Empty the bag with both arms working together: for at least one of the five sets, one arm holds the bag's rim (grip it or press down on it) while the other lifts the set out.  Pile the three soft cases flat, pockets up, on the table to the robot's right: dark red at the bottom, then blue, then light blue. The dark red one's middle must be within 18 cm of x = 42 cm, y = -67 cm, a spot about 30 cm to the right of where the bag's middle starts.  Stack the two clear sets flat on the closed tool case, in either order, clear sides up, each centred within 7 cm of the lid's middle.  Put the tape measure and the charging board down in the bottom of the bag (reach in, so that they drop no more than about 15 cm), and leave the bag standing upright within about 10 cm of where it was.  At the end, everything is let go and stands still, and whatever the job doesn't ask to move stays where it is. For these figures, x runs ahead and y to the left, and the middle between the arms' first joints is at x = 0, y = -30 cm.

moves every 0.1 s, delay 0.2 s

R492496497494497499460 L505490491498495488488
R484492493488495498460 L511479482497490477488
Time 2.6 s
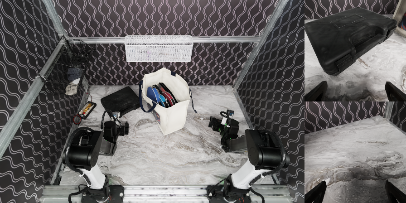C551 R598705389511544589597514481094 L442713387503543590600505495094

R471467497488491497461 L517458475500487467494
R462444502490488495481 L522444474502485461500
R457435502489486494490 L521443473502485458500
R457438497485486493500 L519447472500485457500
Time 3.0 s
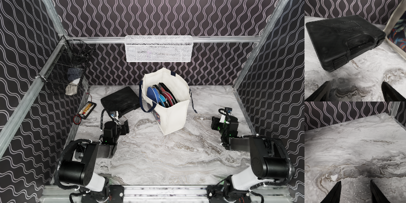C551 R592698389506549587598512487041 L448703383506539592599484500083

R456447493480486492500 L517448474499486457500
R455450490478486492500 L516443477499487457500
R451453489477486491500 L515436478501488456500
R449457490476485490500 L514434478502489456500
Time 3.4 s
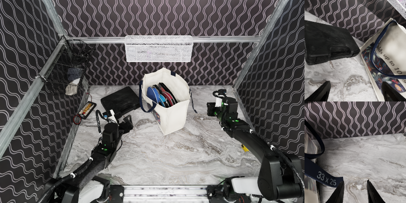C551 R576670395493551586600508503036 L457682374513529595583444506083

R445474491474485488500 L513434477502489456500
R444486492474485486500 L512433477502490456500
R441506492473485485500 L511432477502491456500
R438518493473485484500 L510431477502492457500
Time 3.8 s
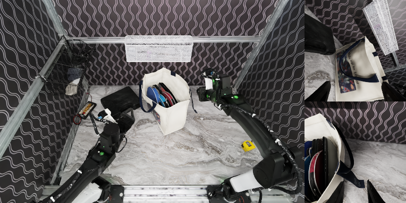C551 R556649398482562576598504520036 L467660367519517597551414506083

R441534496474486486500 L507441481502494465500
R444543498476487487500 L505451484501496472500
R459542497481490490500 L499472492500495483500
R469534496486493493500 L495485496499496490500
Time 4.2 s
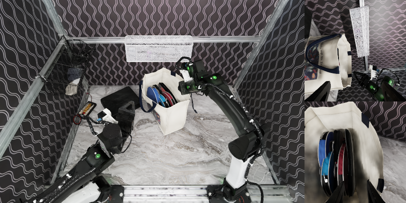C551 R531650403478578559593500536036 L475639359522506597514401503083

R486520491491495495500 L493493499500496495500
R495506491495497497500 L494493499500497497500
R500500491497498498500 L496493499500498498500
R500498494 L496493499
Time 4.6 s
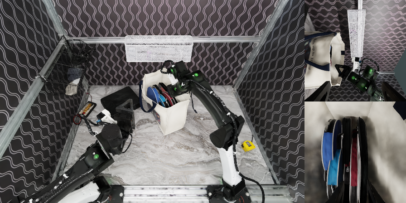C551 R521661405480586547591498542036 L475635358521504598503400503083

R499501495498498499500 L497492498
R499502495498498499500 L498494499
R499504496498499499500 L500497499
R499504497 L500499500
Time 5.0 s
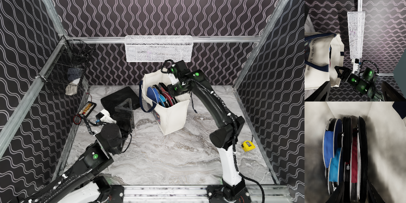C551 R522660404480586547591498542036 L475634358519504598502400504083

R498503498
R499502499
R499502500
hold
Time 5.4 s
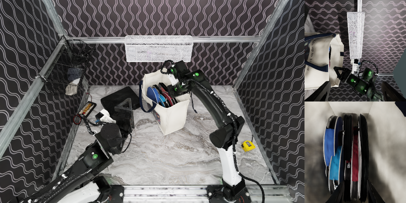C551 R521660403480587545590498543036 L475634358519504598502400504083

hold
hold
R500498500
R500498500
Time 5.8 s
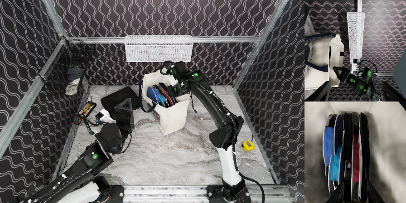C551 R521661403480587545590498543036 L475633358519504598502400504083

R500498500
R500498500
R500498500
R500498500
R500498500
R500498500
R500498500
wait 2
R497510506502500501500
R494521512503500502500
R495529511503500502500
R495522512504500503500
R496510510506500503500
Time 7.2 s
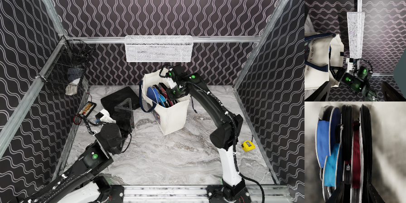C551 R521670403482589542590498543036 L475633358519504598502400504083

R497503509506500504500
R499495507506500503500
R499494506504500503500
R500494506503500502500
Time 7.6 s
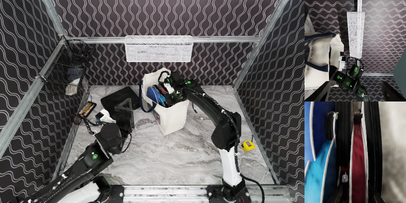C551 R520679404482589541590498543036 L475633358519504598502400504083

R501495504
R502496502502500501495
R502497502501500501495
R502497501501500500494
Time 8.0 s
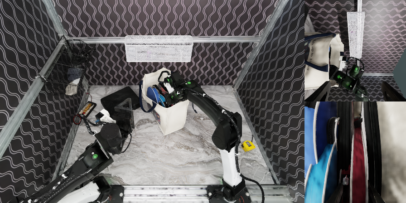C551 R519678405481588544590498543035 L475633358519504598502400504083

R502495500501500500494
R501495500501500500494
R502495500501500500494
R501495500501500500494
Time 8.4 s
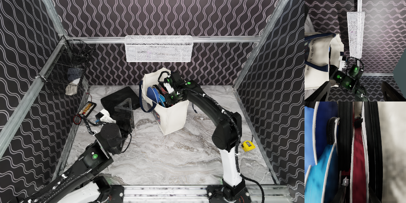C551 R519678406481588544590498544027 L475633358519504598502400504083

R501495500501500500494
R501496500501500500494
R501497500501500500494
R500497500500500500494
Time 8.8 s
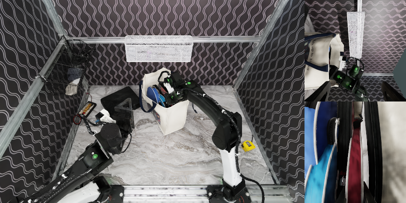C551 R519678406481588544590498544018 L475633358519504598502400504083

R500497500500500501494
R500498500500500501495
R500498500500500500495
R500498500500500500495
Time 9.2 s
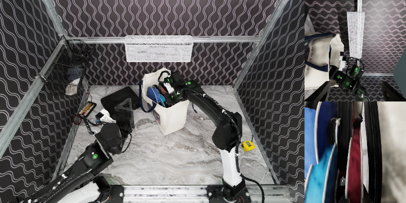C551 R519678406480588544590498544013 L475633358519504598502400504083

R500498500500500500495
R501493499498500499507
R502487499495500497500
R499475504498500499500
